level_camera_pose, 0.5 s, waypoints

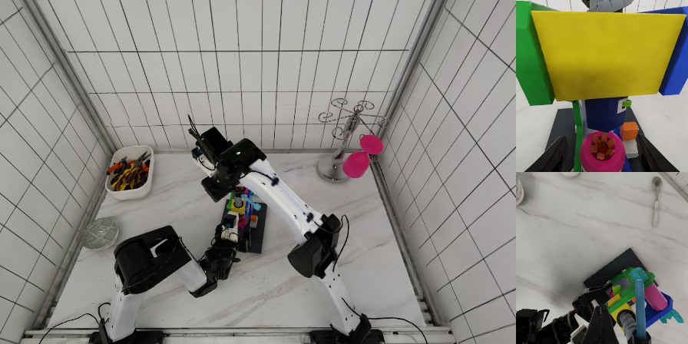R -123 638 478, -33 89 32, 70 1 71, 0. L -69 807 468, 26 13 96, 97 -3 -26, 63. Camera 893, -1 76 65, 100 1 0
R469659370467589532570501571000 L483702367526513596597497474063

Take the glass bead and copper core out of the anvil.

R468664370470591530570500572000 L483704368526516595596499473064
